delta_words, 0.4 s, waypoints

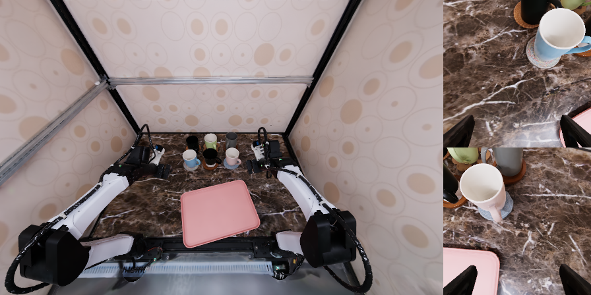R 180 634 419, -20 81 56, 95 1 32, 95. L -305 637 391, 14 81 57, 97 0 -24, 95. Camera 798, 0 77 64, 100 0 0

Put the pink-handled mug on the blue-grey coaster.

R right 18 down 1 near 13 cw 5 tipright 1 open 1 L right 2 tipaway 0 open 1
